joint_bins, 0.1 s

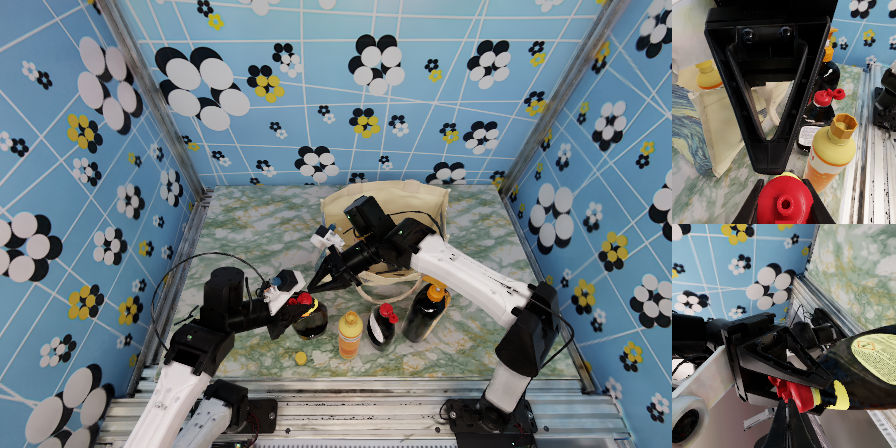R joints 47 103 98 -45 -58 47, 199 110 287, -38 83 -41, 13 -39 -91, 0. L joints -17 39 41 -33 43 23, 183 127 252, 39 -83 -39, -90 -43 0, 26. Camera -112 63 898, 62 0 -79, 0 -100 0

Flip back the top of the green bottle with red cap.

125 124 131 128 127 127 0 128 129 128 129 128 128 0
